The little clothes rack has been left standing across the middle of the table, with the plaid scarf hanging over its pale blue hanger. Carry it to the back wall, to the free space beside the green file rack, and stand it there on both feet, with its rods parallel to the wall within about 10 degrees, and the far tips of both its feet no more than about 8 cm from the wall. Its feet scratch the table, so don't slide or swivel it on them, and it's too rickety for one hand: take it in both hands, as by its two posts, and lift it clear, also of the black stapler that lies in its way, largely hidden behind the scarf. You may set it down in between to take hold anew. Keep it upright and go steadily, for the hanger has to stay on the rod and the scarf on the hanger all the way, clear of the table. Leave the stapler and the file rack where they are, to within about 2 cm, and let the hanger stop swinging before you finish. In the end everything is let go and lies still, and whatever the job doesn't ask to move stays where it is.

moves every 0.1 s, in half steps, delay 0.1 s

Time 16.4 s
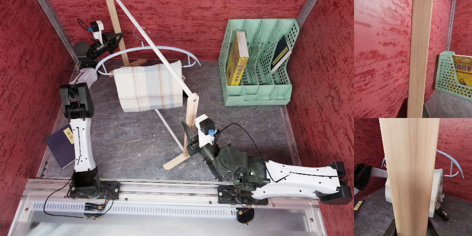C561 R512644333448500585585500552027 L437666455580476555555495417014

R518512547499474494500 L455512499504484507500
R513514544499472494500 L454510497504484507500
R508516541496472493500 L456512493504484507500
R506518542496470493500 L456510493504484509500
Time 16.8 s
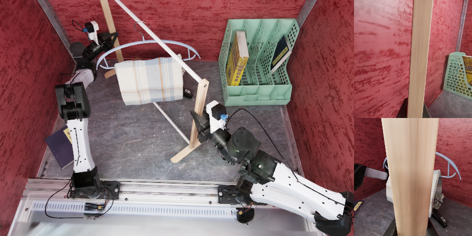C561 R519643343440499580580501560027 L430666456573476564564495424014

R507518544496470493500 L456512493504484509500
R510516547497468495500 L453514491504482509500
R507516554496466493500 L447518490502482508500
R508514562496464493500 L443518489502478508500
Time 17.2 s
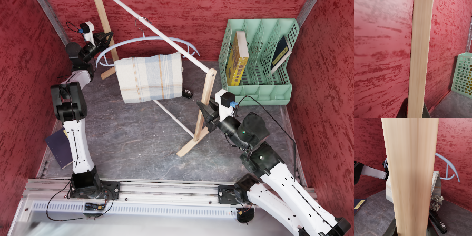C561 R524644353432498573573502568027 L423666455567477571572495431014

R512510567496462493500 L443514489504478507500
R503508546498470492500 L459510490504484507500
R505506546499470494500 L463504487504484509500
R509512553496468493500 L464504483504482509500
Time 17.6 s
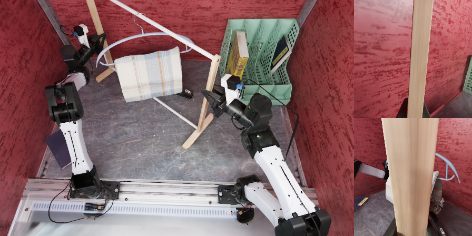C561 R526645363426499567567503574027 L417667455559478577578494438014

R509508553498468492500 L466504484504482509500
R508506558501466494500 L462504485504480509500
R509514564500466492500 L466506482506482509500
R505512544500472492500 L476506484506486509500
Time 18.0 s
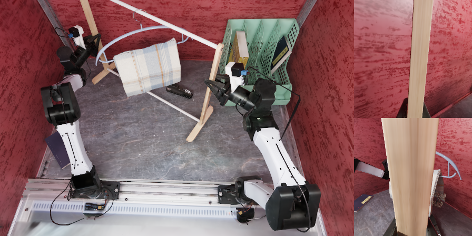C561 R530644374419499558558505581027 L410667453550479584585494448014

R502512542501472494500 L478502484506488509500
R504512540501472494500 L482500483506488509500
R504510542503472493500 L482500481506486509500
R501510536503474493500 L484502483506488509500
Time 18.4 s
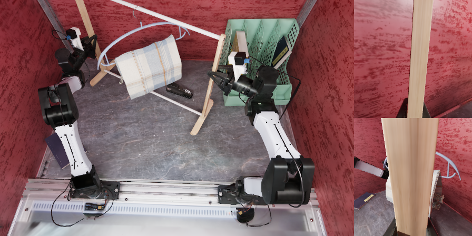C561 R533644384414499551551505586027 L406667452543480588589494455014

R498516521503478493500 L491508486506494509500
R497520513503480493500 L496512489506496509500
R495534503503484493500 L500526490506498509500
R491544498503484493500 L502536491506500509500
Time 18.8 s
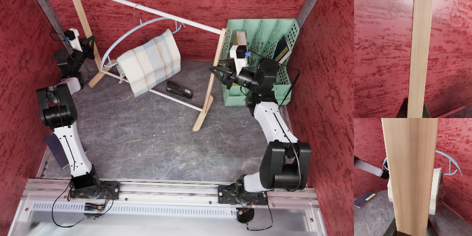C561 R534646388412499548548506588027 L405668451540481590591494459014

R491550494503486493500 L502540491508500509500
R490556492503486493500 L503546493508502509500
R492558491502488491500 L505554495506502509500
R491556494500488492500 L505556497504502507500
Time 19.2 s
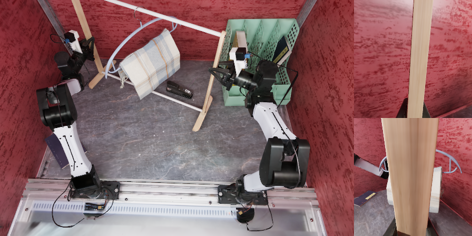C561 R534648387412498547547504588027 L404668450539479590591496459014

R491556496498488492500 L508564498504502507500
R491558498498488492500 L506570499502502508500
R493560497496488493500 L506574501501502506500
R493560497496490493500 L505578503499504506500
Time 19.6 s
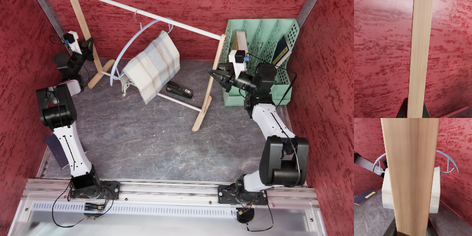C561 R533650387411498546546503589027 L403668450538477590592497460014

R493558497496490493500 L507580503499504506500
R493556497494490493500 L507578503497504507500
R493550497494490493500 L507574503497504507500
R493546495494490493500 L509572502497504507500
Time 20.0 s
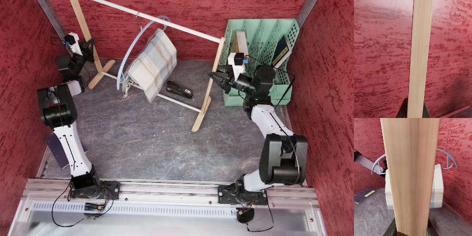C561 R533652387411498546546503589027 L403670450538477589592498460014

R493544495494490493500 L509570502497504505500
R493542495494490493500 L508570500497504505500
R493542497494490493500 L506570501497504505500
R493542497494490493500 L506570501497504505500
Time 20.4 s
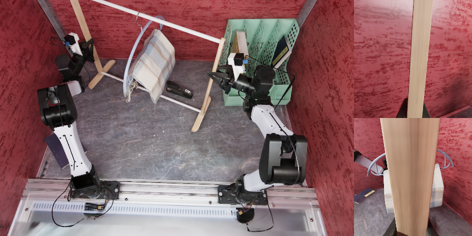C561 R533653387411498546546502589027 L403671450538477589592497460014

R493538495494490493500 L509564502497504507500
R494528493497492495500 L508546500497504507500
R496518493497494496500 L508526498499504506500
R496516493496494499500 L508522498497504507500
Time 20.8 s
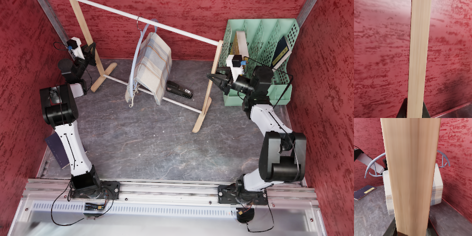C561 R533656388411500545545501589027 L403676450538477590592497460013

R496514493496494499500 L508520500497504507500
R497514495494494499500 L508516500497504507500
R497512495494496499500 L506514501497504505500
R497512495494496501500 L506512501
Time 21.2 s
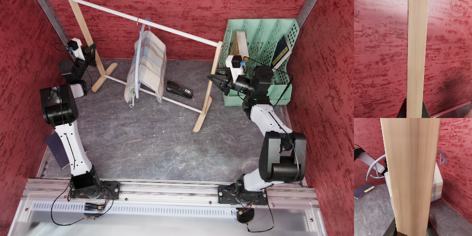C561 R533656387410500544544500590027 L403677450539477589592499460013

R497510496492496502500 L504510501
R497510496492496502500 L504508501
R497510496492496502500 L504506501
R497510496492498502500 L502506502
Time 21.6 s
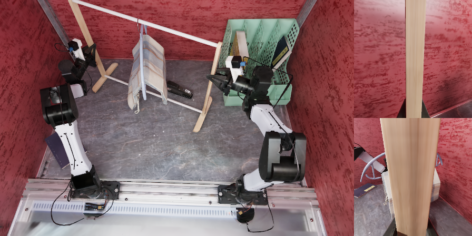C561 R533656387410501544544499590027 L403678450539477589592500460013

R497508496492498502500 L502506502
R498508498492498502500 L502506502
R500508498492498502500 L502506502
R500508498492498502500 L502506502
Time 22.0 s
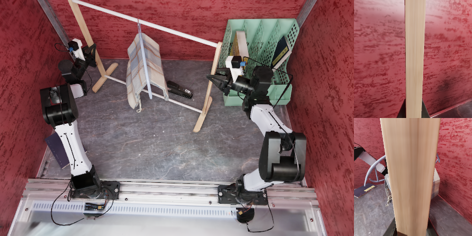C561 R533656387410501544544499590027 L403678450539478589591500460013

R500506498494498501500 L502504502
R498506498494498501500 L502504502
R498506498494498501500 L502504502
R500506498 L502504502
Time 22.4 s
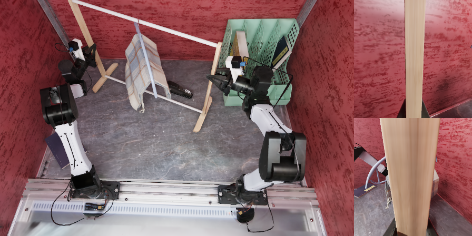C561 R533656387410501544544499590027 L403678450540478589591500459013

R500506498
R500506500
R500506500
R500504500
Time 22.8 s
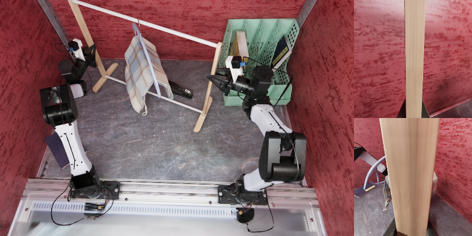C561 R533656387410501543543499590027 L403678450540478589591500459013

R500504500
R500504500
R500504500
R500504500
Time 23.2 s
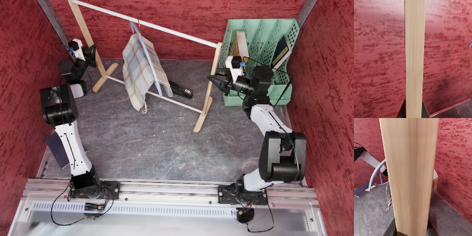C561 R533657387410501543543499590027 L403678450540478589591500459013

R500504500
R500504500
R500504500
R500504500
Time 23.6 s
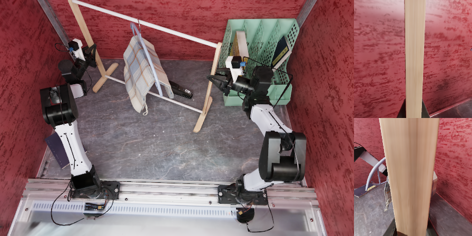C561 R533657387410501543543499590027 L403678450540478589591500459013

R500504500
R500504500
R502504502
R502504500
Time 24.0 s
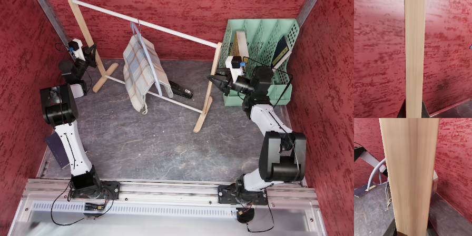C561 R533657387410501543543499590027 L403678450540478589591500459013

R500504500
R500504500
R500504500
R500504500
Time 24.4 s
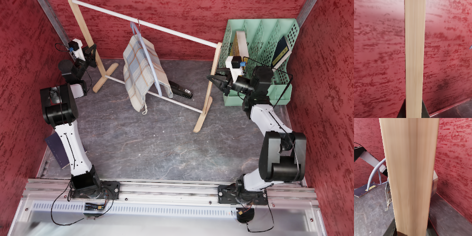C561 R533657387410501543543499590027 L404678450540478589591500459013

R500504500
R500504500
R500504500
R500504500
R500504500
R500504500
R500504500
R500504500
R497504496496500501500 L499502496
R496502491498500500500 L496506493504500497500
R496502493498500500540 L496506493
R498502492498500500540 L496506493
R502486502510506498525 L497504495
R505456513530512496500 L497504495
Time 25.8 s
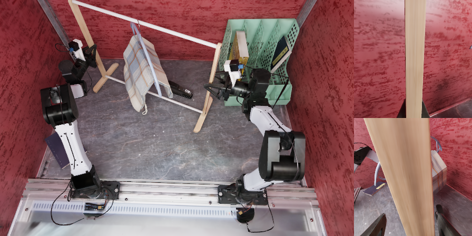C561 R532664384407506537537517591067 L404679450540478589591500459013

R506446517538514494500 L497504495
R506444519540514494500 L496504493
R506444517540514494500 L497504495
R505446515538512496500 L497504495
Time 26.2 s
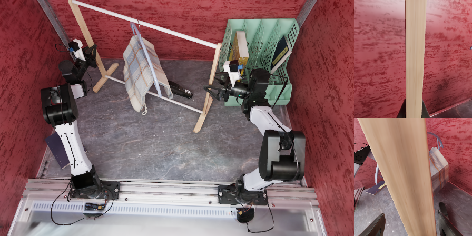C561 R532664384408506538538516591068 L404679450540477589591499459013

R505446513532516496500 L497504495
R504450509526518497500 L495506495
R506464507516528499500 L495506497
R506480509510536500500 L496506499
